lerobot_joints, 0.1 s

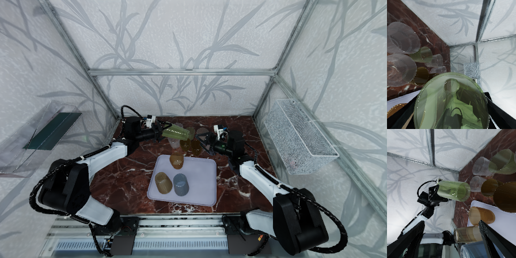R joints 15 77 40 21 -45 65, 335 -95 241, 47 86 -19, 12 -28 -95, 94. L joints -14 95 59 15 43 -64, 418 79 230, 49 -83 -27, -3 -32 95, 82. Camera -48 -59 799, 64 0 -77, 0 -100 0
{"right_j1.pos": 14.9, "right_j2.pos": 76.9, "right_j3.pos": 40.4, "right_j4.pos": 21.1, "right_j5.pos": -45.0, "right_j6.pos": 64.6, "right_grip.pos": 99, "left_j1.pos": -14.0, "left_j2.pos": 94.7, "left_j3.pos": 59.2, "left_j4.pos": 15.1, "left_j5.pos": 42.7, "left_j6.pos": -63.9, "left_grip.pos": 86}

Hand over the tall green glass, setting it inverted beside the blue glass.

{"right_j1.pos": 13.5, "right_j2.pos": 78.8, "right_j3.pos": 39.3, "right_j4.pos": 33.7, "right_j5.pos": -45.2, "right_j6.pos": 76.3, "right_grip.pos": 100, "left_j1.pos": -16.7, "left_j2.pos": 91.0, "left_j3.pos": 52.7, "left_j4.pos": 32.1, "left_j5.pos": 38.7, "left_j6.pos": -77.1, "left_grip.pos": 72}
